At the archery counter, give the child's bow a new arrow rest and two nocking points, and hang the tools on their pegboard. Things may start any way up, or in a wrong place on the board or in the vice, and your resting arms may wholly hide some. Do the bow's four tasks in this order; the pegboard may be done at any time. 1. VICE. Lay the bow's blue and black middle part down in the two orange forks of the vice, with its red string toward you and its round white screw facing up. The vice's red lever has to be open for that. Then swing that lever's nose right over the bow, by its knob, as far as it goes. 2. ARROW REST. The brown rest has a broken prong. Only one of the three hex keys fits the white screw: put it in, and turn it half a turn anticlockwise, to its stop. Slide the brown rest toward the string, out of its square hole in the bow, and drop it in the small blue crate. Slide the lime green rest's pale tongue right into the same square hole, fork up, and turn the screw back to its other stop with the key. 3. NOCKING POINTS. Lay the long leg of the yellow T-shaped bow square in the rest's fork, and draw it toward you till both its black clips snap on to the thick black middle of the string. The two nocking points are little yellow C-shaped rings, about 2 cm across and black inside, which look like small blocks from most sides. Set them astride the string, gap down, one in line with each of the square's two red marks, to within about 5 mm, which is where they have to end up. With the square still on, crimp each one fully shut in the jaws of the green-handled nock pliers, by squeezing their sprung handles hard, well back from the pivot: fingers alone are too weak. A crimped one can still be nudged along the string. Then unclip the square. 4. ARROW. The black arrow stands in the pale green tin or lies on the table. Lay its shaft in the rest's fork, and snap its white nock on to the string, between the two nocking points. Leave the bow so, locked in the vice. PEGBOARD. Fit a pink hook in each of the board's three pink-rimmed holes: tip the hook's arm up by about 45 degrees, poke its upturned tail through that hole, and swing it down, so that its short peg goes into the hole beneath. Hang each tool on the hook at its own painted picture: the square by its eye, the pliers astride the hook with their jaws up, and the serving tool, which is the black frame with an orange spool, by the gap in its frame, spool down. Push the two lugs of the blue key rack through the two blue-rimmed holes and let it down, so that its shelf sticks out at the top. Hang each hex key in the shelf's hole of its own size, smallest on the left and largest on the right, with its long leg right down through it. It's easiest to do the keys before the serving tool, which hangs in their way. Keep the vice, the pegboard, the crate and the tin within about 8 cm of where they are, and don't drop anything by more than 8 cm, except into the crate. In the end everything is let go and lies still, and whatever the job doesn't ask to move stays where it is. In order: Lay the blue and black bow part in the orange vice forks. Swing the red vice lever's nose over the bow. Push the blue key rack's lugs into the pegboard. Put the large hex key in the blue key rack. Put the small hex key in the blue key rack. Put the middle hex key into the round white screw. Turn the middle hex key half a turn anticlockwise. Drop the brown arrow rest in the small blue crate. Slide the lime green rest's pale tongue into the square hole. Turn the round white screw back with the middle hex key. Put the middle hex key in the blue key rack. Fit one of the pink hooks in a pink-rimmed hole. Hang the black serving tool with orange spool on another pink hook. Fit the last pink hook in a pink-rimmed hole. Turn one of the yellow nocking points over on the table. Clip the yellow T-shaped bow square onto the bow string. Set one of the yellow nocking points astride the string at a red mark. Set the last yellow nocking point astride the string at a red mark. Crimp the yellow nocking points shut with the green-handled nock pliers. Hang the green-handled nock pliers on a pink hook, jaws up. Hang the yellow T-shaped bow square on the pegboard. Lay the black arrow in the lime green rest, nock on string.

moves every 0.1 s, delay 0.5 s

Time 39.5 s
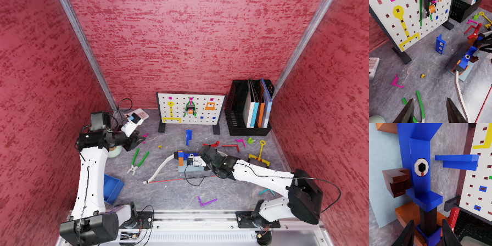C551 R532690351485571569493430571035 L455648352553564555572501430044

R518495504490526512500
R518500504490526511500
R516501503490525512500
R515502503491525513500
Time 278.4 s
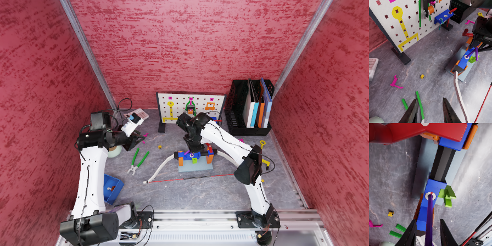C551 R515682352496600506538507408029 L455648352554563555571500429034

R524498509504498497500 L533511508507498496500
R534508516505497494500 L531508509507497496500
R538514521506496492500 L529506509508497496500
R537508526511493493500 L527505509508497496500
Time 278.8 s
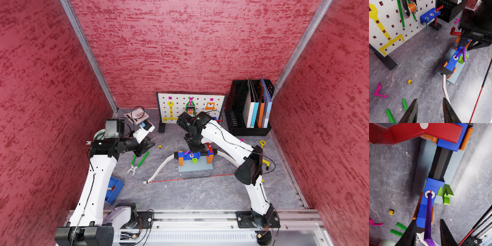C551 R516679352496600506538508408029 L468655348560562550565498424034

R536501528515490494500 L526504509508497496500
R532495525515489496500 L521501510507497496500
R532490526518486496500 L521500509507497496500
R532490528519484495500 L521501509507497496500
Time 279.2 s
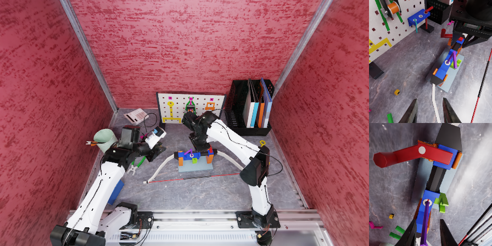C551 R524679353500600508540507408029 L481662346564560549562498421034

R535494527520481493500 L522504507506498497500
R535496529520479493500 L520505508505498497500
R535502529518478491500 L517504509505497497500
R534506530518477491500 L516503508505497497500
